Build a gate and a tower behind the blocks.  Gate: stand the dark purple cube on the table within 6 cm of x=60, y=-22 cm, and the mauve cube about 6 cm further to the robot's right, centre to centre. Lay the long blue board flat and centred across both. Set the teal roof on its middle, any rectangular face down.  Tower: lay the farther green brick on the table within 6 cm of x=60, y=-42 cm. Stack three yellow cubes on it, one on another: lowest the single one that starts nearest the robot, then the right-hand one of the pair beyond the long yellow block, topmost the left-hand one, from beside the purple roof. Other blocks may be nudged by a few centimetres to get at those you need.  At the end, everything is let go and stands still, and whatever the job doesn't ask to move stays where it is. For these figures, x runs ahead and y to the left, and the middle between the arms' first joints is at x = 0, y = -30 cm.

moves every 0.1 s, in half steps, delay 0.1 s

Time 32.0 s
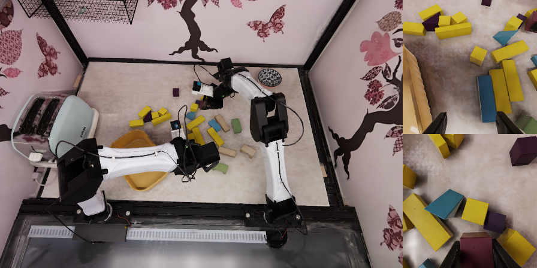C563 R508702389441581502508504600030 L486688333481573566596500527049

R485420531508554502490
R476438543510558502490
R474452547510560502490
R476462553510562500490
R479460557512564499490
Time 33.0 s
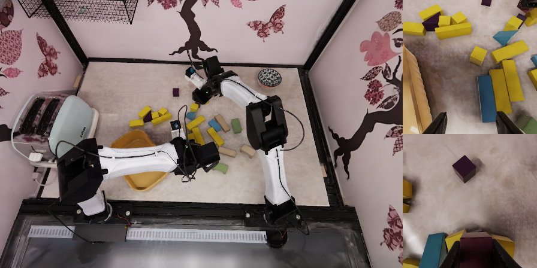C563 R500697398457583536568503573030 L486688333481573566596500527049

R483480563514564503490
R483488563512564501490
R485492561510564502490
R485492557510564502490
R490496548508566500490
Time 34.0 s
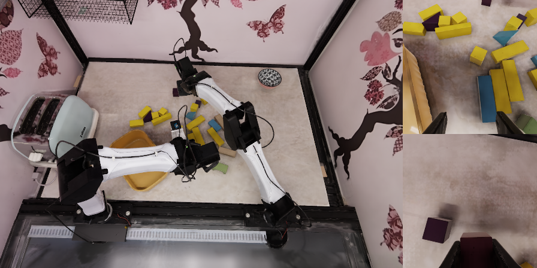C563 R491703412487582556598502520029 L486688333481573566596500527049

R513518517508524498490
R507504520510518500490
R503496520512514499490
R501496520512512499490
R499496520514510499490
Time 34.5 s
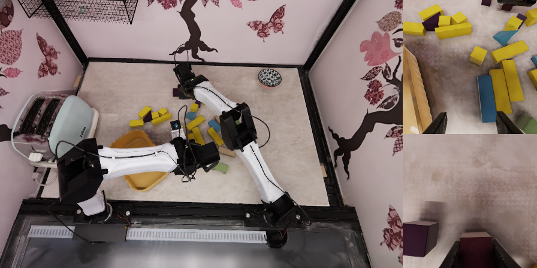C563 R492709412492583555599501512030 L486688333481573566596500527049

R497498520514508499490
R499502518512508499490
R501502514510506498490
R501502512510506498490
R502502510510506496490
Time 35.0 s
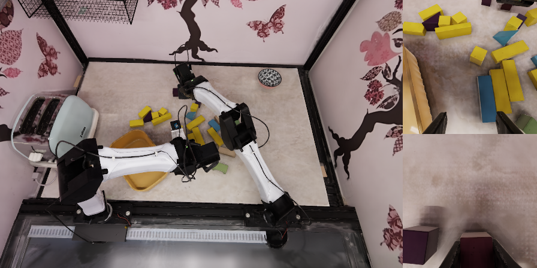C563 R492709413492582556599502511030 L486688333481573566596500527049

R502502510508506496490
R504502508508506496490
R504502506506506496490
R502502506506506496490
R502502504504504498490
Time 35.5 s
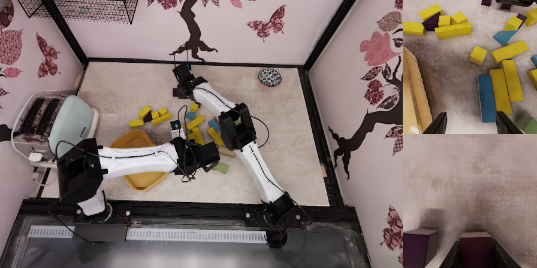C563 R492709413494581559599501510030 L486688333481573566596500527049

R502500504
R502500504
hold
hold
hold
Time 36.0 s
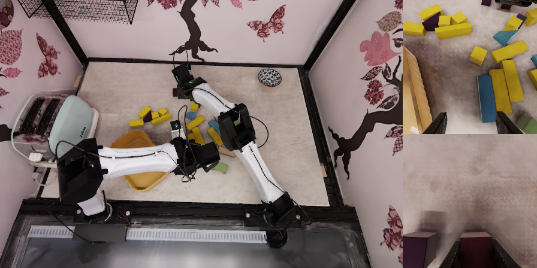C563 R492709414495580560600500509030 L486688333481573566596500527049

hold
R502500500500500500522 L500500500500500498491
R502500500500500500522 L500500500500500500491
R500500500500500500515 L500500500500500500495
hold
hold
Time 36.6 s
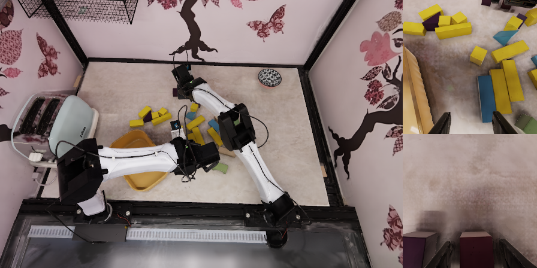C563 R492710414495580560600500509050 L486688333481573566596500527041

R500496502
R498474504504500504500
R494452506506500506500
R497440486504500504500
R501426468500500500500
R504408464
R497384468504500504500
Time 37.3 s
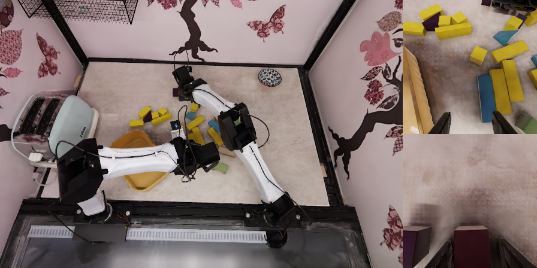C563 R493710411497582557600498508050 L486688333481573566596500527041

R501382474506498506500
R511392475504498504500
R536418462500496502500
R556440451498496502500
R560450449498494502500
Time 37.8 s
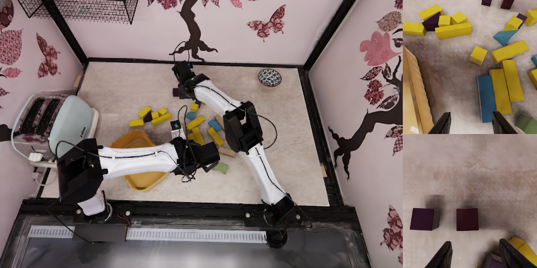C563 R496701404497583556600497509050 L486688333481573566596500527041

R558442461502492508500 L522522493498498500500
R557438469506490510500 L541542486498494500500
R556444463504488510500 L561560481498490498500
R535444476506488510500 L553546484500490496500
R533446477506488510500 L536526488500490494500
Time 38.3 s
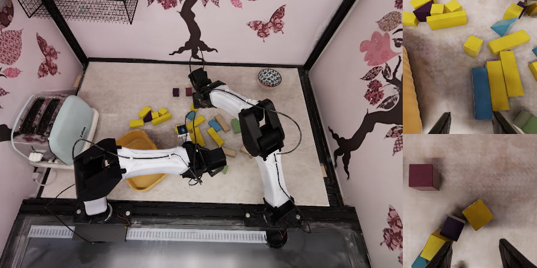C563 R513702392498587549599497510050 L493696331478573565596502529041

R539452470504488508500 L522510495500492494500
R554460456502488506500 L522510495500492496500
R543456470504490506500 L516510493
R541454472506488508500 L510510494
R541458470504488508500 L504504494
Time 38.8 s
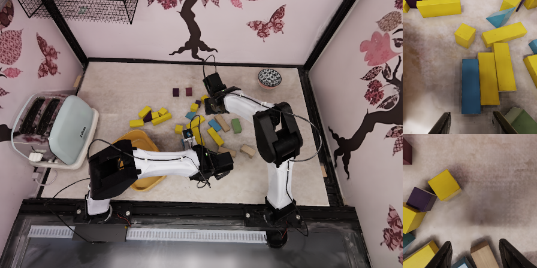C563 R523701385497589546599497512050 L496698331478573564594499533041

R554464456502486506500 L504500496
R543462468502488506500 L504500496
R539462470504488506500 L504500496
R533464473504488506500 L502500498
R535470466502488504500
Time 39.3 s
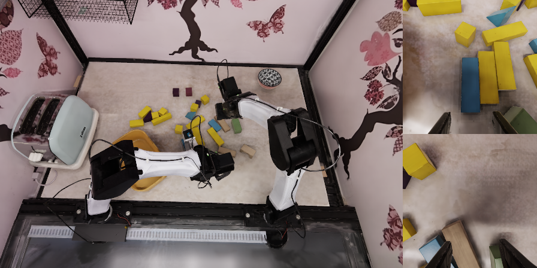C563 R535702377495591542599498515050 L496698330478574564594499533041

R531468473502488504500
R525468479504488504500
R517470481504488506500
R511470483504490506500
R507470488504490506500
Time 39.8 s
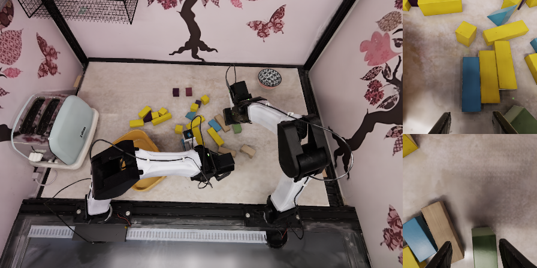C563 R542702372495592540599498517050 L496698330477574564594500534041

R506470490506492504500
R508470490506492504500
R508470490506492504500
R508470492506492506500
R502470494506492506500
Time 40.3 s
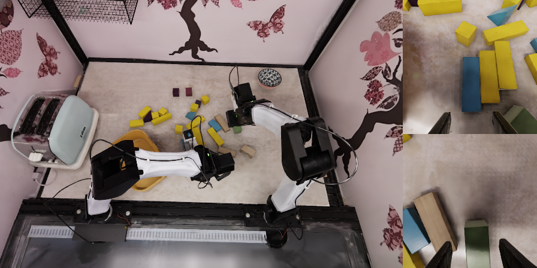C563 R545702370495592539598498518050 L496698330477574564594500534041

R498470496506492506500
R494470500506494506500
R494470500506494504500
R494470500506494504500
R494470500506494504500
